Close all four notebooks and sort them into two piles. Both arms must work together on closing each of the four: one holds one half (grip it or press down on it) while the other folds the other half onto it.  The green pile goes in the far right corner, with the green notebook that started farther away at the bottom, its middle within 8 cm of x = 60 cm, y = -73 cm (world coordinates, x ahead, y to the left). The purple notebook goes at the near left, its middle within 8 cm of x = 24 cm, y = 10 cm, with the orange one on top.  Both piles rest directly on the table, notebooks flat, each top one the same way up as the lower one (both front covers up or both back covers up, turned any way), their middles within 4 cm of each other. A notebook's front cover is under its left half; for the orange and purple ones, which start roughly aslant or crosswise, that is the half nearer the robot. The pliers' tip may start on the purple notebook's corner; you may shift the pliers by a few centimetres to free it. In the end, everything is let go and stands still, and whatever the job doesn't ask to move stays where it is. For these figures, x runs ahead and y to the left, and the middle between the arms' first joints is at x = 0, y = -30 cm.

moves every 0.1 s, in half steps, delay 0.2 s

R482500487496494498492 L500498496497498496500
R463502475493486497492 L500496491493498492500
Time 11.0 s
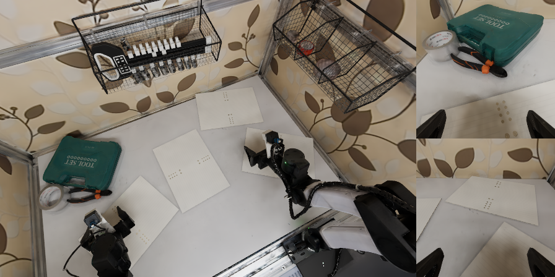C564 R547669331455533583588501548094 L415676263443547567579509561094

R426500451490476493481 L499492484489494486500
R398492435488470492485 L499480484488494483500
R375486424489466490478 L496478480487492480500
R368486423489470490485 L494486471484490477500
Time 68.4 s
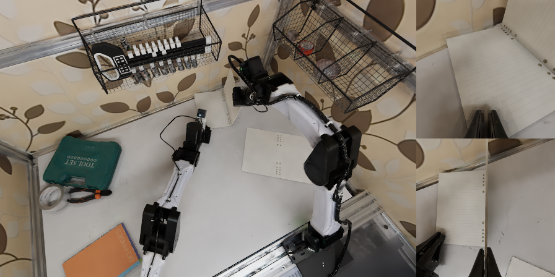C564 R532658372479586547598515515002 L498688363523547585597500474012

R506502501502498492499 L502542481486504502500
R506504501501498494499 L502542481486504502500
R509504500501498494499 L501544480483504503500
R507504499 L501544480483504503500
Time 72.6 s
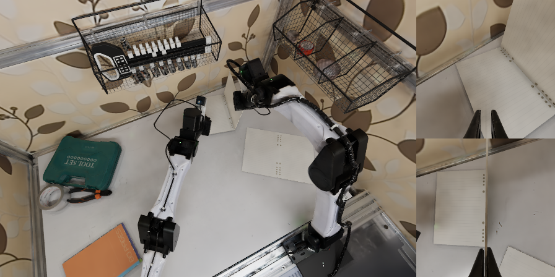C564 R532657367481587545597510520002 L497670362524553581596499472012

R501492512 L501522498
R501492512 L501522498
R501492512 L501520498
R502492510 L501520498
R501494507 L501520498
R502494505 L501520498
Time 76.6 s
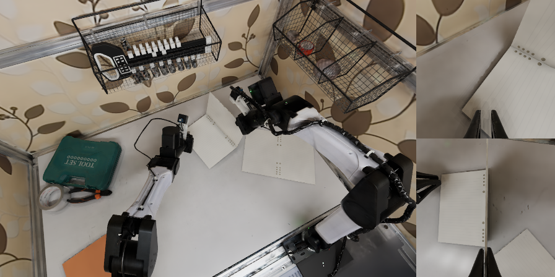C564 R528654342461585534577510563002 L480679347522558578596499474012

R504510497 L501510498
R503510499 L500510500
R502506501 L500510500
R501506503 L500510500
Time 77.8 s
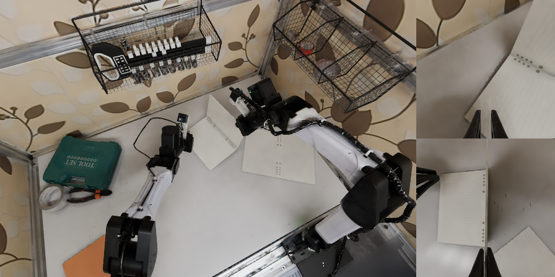C564 R529655341461586532577511563002 L480679347523558578596499473012

L500508500
L500508500
R502504501 L500528500
R502510501 L500548500
R500516500 L500560500
R499518502 L501562498
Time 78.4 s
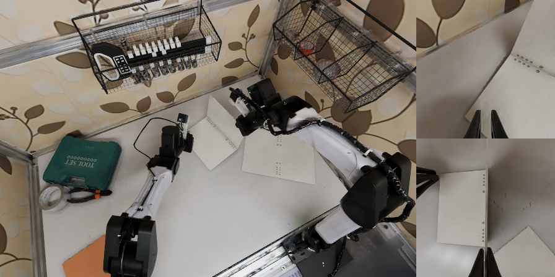C564 R529655341462586532577511562002 L480680347523558578596499473012

R498512504 L499556497
R497506505 L500550496
R498506504 L499546497
R498504504 L498550495
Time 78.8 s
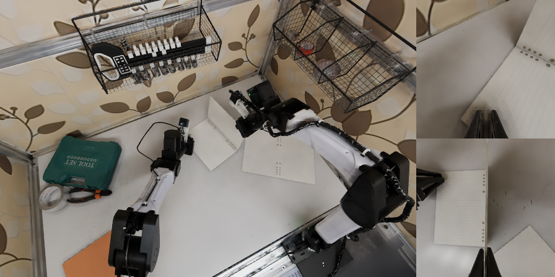C564 R529657341462587532578511562002 L481688347523559578596498473012

R487504494510500494499 L498554490
R477504484517500484499 L498560486495498502500
R466504475525500472499 L498560481490498502500
R460506467530500466499 L497560479488498503500
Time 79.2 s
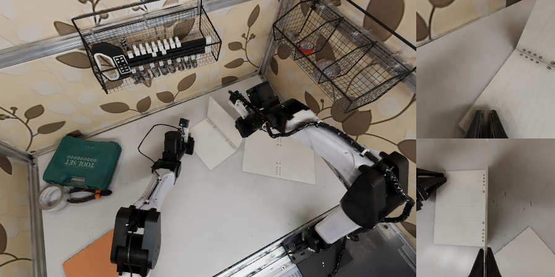C564 R528658341465587535578506563002 L481688349523554581596499473012

R464506469526500468515 L496560476488498503500
R469506472521502475515 L496560476486498502500
R476506475515504483530 L496560476486498502500
R485508486516508485519 L496560476485498504500
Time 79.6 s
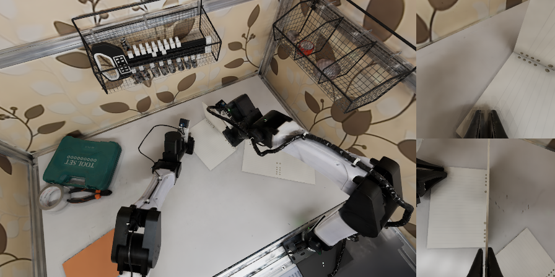C564 R519658334477586545574485566016 L481688349523553582596499473012

R487518489512510488526 L496560476485500504500
R485526486509510491517 L498558477483500503500
R485536486505508494525 L488530461483500503500
R486542489504508495517 L477500442483500503500
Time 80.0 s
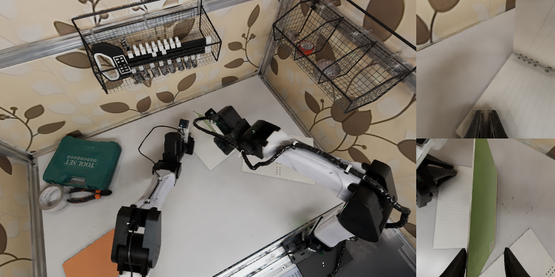C564 R515659331481585550573478565046 L481688349523551583596500473012

R486550489504508497523 L466490424480498504500
R483558489503508499515 L455482414480496504500
R478568485504508500508 L448470410483496503500
R473576482504508502500 L445458407489496504500
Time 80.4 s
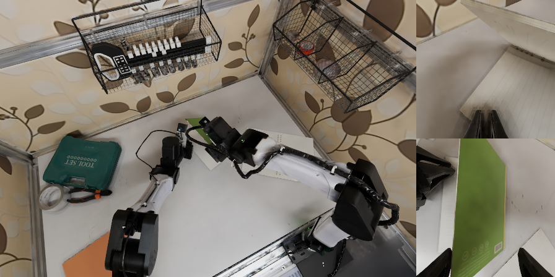C564 R512666327484585551572475565076 L479688342523554581596499474012

R474576485505508503500 L445440407494496504500
R476572490505508503500 L448428410498496504500
R478546496507508503500 L453416417504496502500
R479526497507506503500 L455404423508498502500
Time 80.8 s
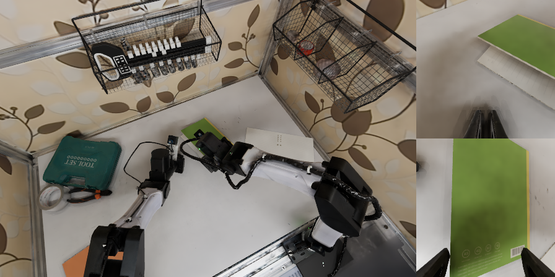C564 R507680322485586550572475565080 L469689323518564574598497478012

R478506494506506505500 L457394428513498502500
R478498490505506503500 L460384432517500502500
R479482488499506506500 L466384441519500502500
R479466488496506509500 L472394447519500502500
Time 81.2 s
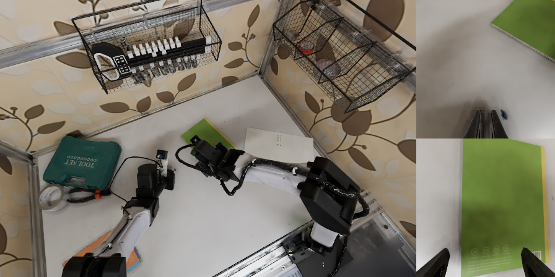C564 R504683320484585551573475564080 L462686308515569571598497482012

R485440495490506515500 L479408461519502502500
R490422497486504520500 L483420470517502502500
R497434496488504516500 L492428489517504502500
R501442498492504512500 L497432505519504502500
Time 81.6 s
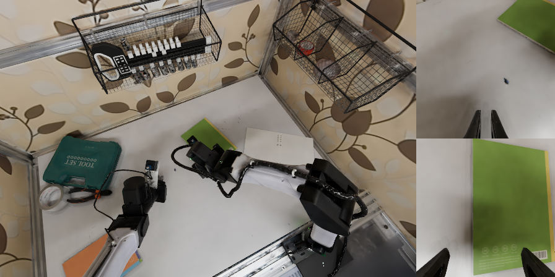C564 R500681318482585549574479564080 L457679297513569571599497484012

R505460503497504507500 L502434514520506501500
R508474502497504505500 L501434516520504501500
R509474504500504504500 L501434516520504501500
R508474506500504504500 L501434516520504501500
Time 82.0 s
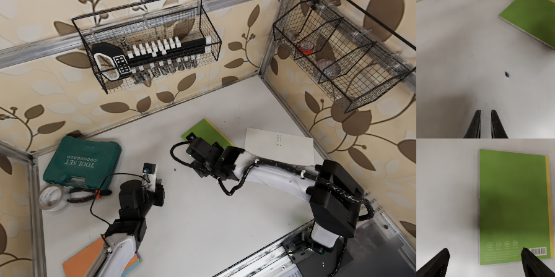C564 R499676317478586546574484565080 L456679295513570570599497484012

R505474507 L499440515519504502500
R504480506 L500456513514502502500
R498488504 L499474511509502500500
R497494501 L500488509
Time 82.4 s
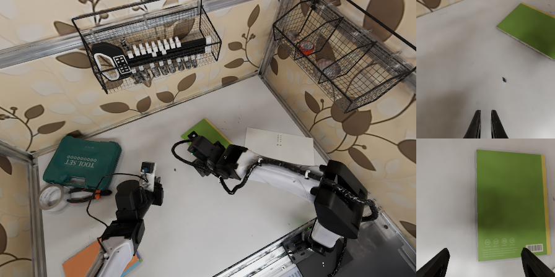C564 R500674318478586546576486564080 L456672296514565574598499483012

L501492507
L501492507
L499494506
L500494504
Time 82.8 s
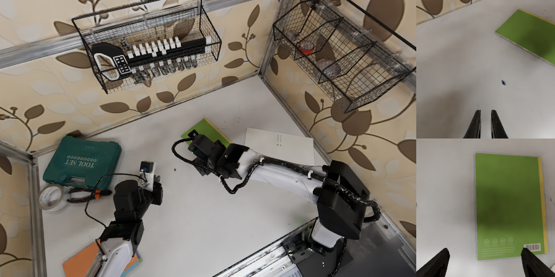C564 R500673318478586546576486563080 L456672296515564575598498482012

L500496504
L500496504
L501498503
L499500502
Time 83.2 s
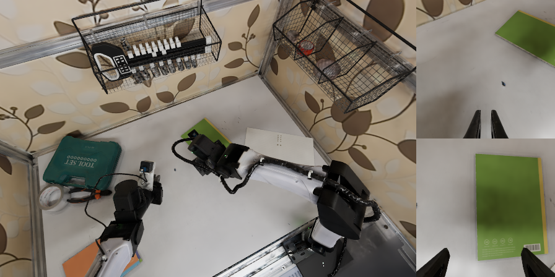C564 R500673318478586546576486563080 L456671297515564576598498482012

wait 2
R518502500497506501500
R535504497497512501500
R570506494493520501500 L522506504499504502500
R604514488491526500500 L545508508499508502500
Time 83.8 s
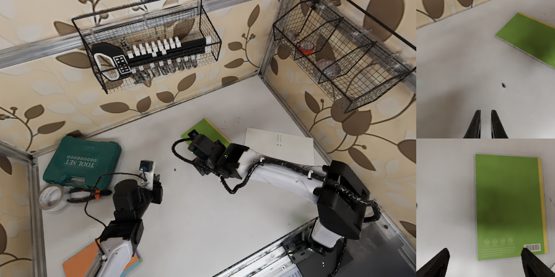C564 R500672318478586546577486563080 L456671297515563576598499482012

R627518486487530500500 L588514516497514501500
R635520483487532500500 L623522522497518501500
R636520481487530500500 L647530527496518500500
R637522478487530500500 L653534527494514499500
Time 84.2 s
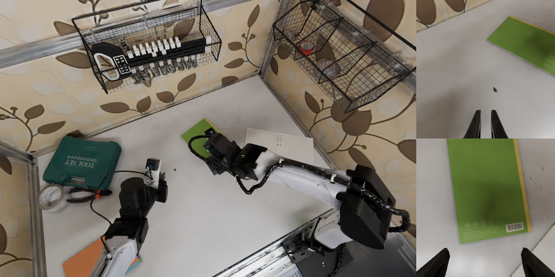C564 R515672317482587546584490553080 L464669299519562576597499476012

R638524476484528501500 L654528530496512500500
R637524473484528501500 L653524532495510502500
R636524472484528501500 L652526529495510502500
R635524470484526501500 L650534526492510503500
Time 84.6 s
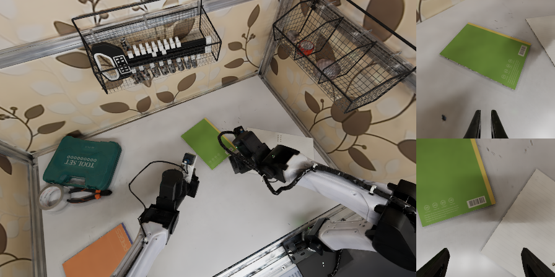C564 R537671316487589545592494538080 L492671304531561573592499462012

R634526467482524500505 L647550522488510506500
R635528465482522500505 L644566519486510506500
R631534463480520499500 L629582513486510506500
R627540462479518501500 L612592507485512508500
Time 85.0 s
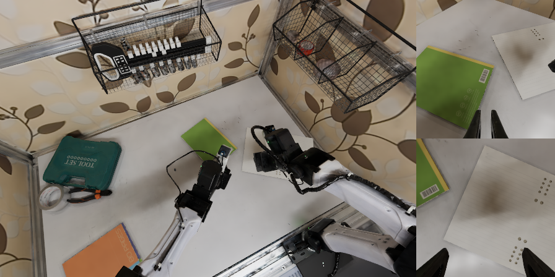C564 R559671315492590544598499519083 L520670311540559571587499452012

R621548461479516503500 L583594502485510508500
R618554459480514504500 L564590500487510509500
R605560462481512507500 L542578496488508507500
R594564466483512507500 L530570492489508508500
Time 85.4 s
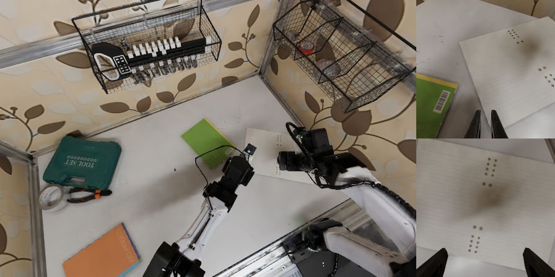C564 R582673313499592540600502500085 L540678314545560566583499444012

R570562474487510509500 L516568490490506506500
R555564482489508510500 L508568488490504506500
R534556485489504508500 L505572485492504507500
R521548488492502507500 L504574487493502505500
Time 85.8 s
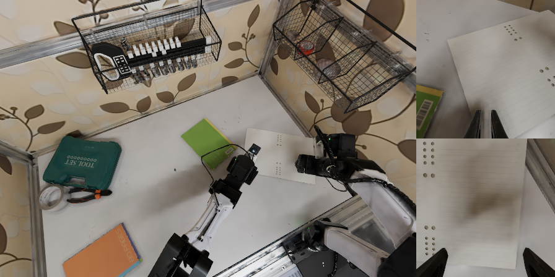C564 R599680310501594534599504485085 L543683316546562564581499442012

R504534491495498506500 L504574487496502505500
R496528489496496505500 L504574487496502505500
R493526488494494504500 L502566486496502505500
R492526485494494504500 L500560482493502505500
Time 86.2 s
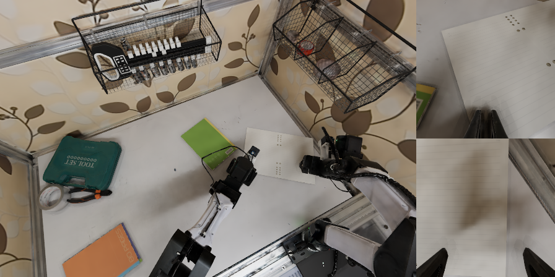C564 R604683310501594533598506480085 L544688316547562563581498442012

R493528483492494503500 L499562479492502507500
R493528483492494503500 L497562479489502508500
R494524484492496503500 L497562479489502508500
R495512491 L495562478489502508500
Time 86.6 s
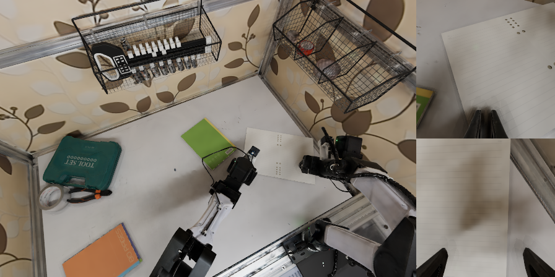C564 R604684310500594533598507481085 L544688317547560564581498442012

R499504497 L496560476489502508500
L494560475489502510500
L492558474486502511500
L491558473484500510500
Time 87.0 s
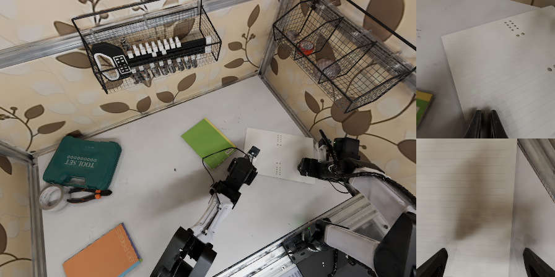C564 R603686308499595531598507483085 L545688317548558565581499441012

L491558473483500512500
L489558472483500512500
R498506499 L489558472483500512500
R496512500500504500500 L489558472483500512500
R495514502 L489558472483500512500
R496512503 L490556475484500510500
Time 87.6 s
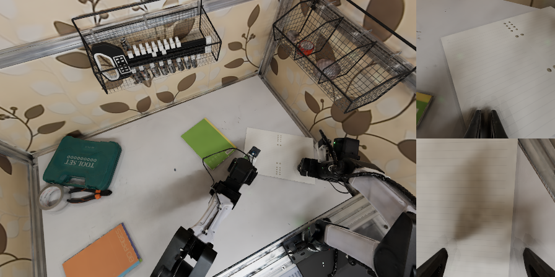C564 R603687308499595530598507483085 L545688317548558566581499441012

R499510506 L488556474484500510500
R499510506 L491556473484500510500
R497512505 L489556472484500510500
R498514504 L488556474481500511500
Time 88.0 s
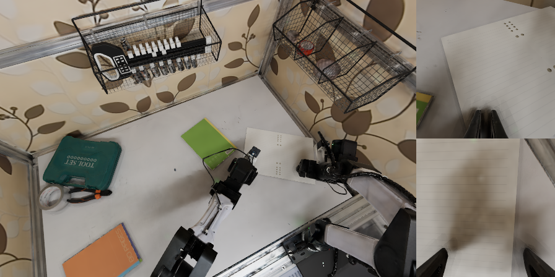C564 R603689308499595530598507482085 L545688317548557566581500441012

R500500500500500500500 L489556472481500511500
R500500500500500500500 L488556474481500511500
L488556474481500511500
R496500498 L491556473481500511500
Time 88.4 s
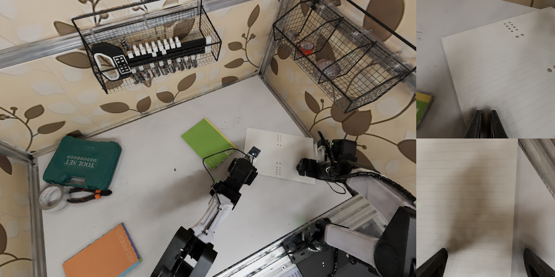C564 R603689309500594533598507482085 L545688317548557566581500441012

R485504495496500505500 L488556474481500511500
R472508493495500506500 L490556475481500511500
R462508495495502511500 L490556475481500511500
R453506495496502513500 L490556475482500509500
R451504496496502518500 L490556475482500509500
R449504495497502521500 L490556475481500511500
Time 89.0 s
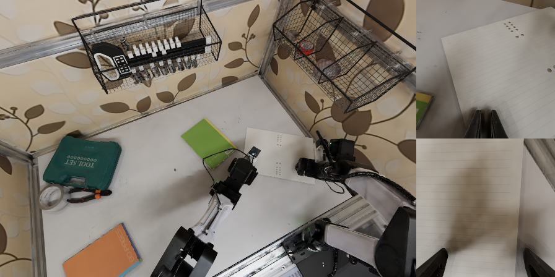C564 R601689310499594533598507482085 L545688317548557566581500441012

R450504494497502521500 L489556472481502511500
R444502495496500522500 L489556472481502511500
R445500494496498522500 L491556473482502509500
R451496492497498521500 L491554473482502509500
